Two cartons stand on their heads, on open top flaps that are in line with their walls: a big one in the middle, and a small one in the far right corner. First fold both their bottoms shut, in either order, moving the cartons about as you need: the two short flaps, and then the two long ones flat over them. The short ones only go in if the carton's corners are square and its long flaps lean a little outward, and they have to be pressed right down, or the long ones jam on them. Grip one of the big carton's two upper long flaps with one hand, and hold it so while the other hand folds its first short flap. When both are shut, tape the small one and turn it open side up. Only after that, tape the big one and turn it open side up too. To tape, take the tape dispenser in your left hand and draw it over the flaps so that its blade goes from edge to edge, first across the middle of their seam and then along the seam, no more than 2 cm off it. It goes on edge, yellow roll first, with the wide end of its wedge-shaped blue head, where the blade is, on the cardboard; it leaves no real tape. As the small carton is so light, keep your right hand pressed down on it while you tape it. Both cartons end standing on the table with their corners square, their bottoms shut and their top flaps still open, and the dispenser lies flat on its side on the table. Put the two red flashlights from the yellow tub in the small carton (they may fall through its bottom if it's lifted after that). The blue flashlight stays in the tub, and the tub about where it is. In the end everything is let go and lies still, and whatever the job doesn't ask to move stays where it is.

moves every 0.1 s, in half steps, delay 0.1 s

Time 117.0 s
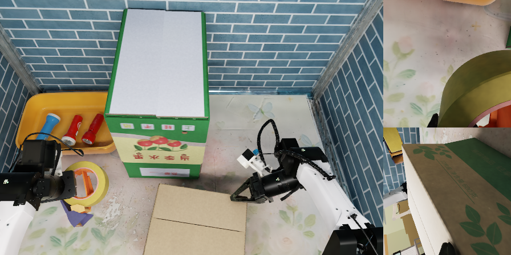C558 R534694313415550483549587512000 L419696320494595532597498523024

R530580483496490464500 L386582504465486493490
R530580483496490464500 L385578505472486492490
R530580483496490464500 L382574505478486492490
R530580483496490464500 L410582492478490492490
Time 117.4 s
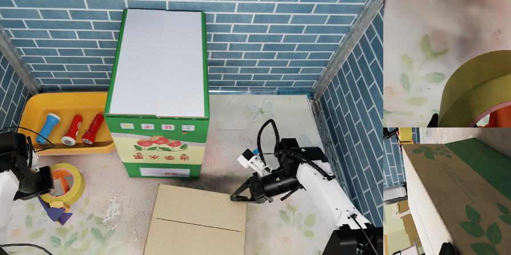C558 R534694313415550483549587512000 L395711323493599514592501539024

R530580483496490464500 L436592480478494492490
R530580483496490464500 L475582476481502495490
R530580483496490464500 L497570474483506496490
R530580483496490464500 L512558464482506494490
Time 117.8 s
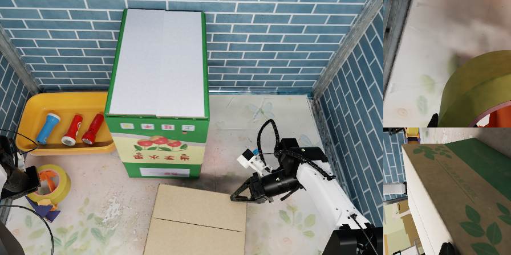C558 R534694313415550483549587512000 L385721325492599511590502544024

R530580483496490464500 L517552455478506492490
R530580483496490464500 L518540453478504492490
R530580483496490464500 L518532453479504491490
R530580483496490464500 L518528453481504493490
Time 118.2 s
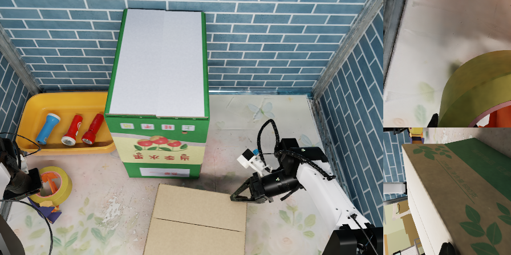C558 R534694313415550483549587512000 L385725326492599511590503543024

R530580483496490464500 L520526452481504493490
R530580483496490464500 L520526452479504491490
R530580483496490464500 L520522452479504491490
R530580483496490464500 L518518456481504493490
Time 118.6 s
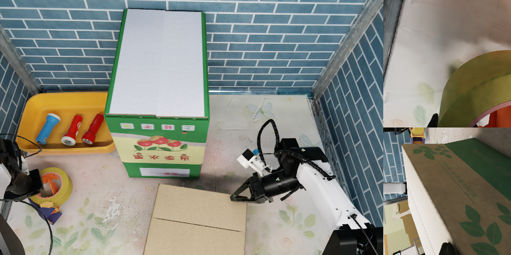C558 R534694313415550483549587512000 L385726325492599510591503542024

R530580483496490464500 L515514464485502494490
R530580483496490464500 L511510475489500496490
R530580483496490464500 L505504488495500497490
R530580483496490464500 L502502496
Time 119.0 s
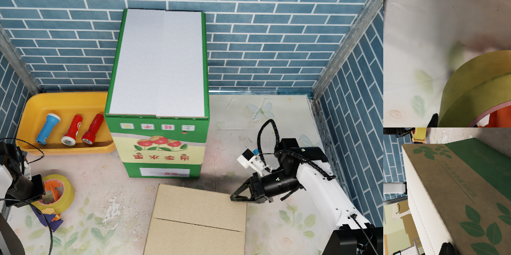C558 R534694313415550483549587512000 L387728320495600503591503541024

R530580483496490464500
R530580483496490464500
R524558482494492471500 L498502504
R517536483493494480500 L496506508503500500490
R514506486497496487500 L497516505
R508478491499498493500 L497522505
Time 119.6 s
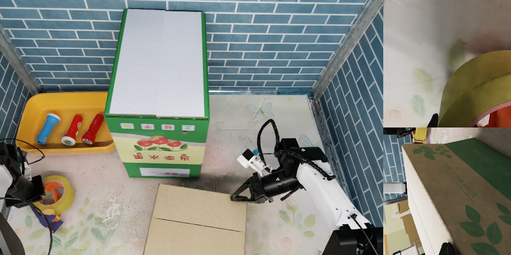C558 R534694313415550483549586512000 L387729320495600502591503541024

R508458491506498500500 L500520503503500500508
R502440490511498509500 L500516503
R527446467527500514500 L501508502500500500516
R548452445541502515500 L503506500499500498516
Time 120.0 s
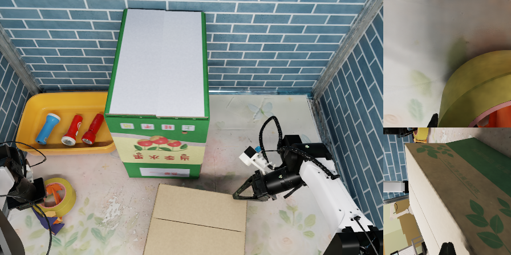C558 R536690313416552484551585514000 L387732319496600501591503541027

R571490425559510511500 L506476495497498497516
R577528417569512508500 L511448491497498497507
R555578423568512506500 L531414490498490491505
R531606437569508505500 L551390489500484484500
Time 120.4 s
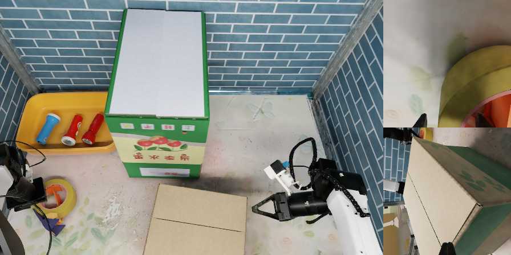C558 R550692301415551510552580531000 L388728318497600500591503541046

R502604446555504506500 L594388481497468474507
R490588456545502507500 L630398472492458462507
R487552475534500506500 L665422461483448452512
R487530485524500506500 L677436456478442446509
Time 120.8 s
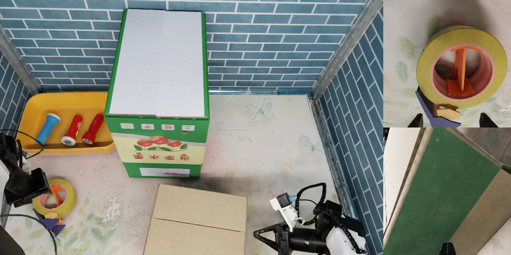C558 R550708291414548520551575543000 L402712317510599501584491554057

R491510495517500504500 L685458452470438442513
R493502498512500505500 L687474453467436439509
R493498498508500506500 L687490461467436436514
R493498498505502506500 L683498475469438435510
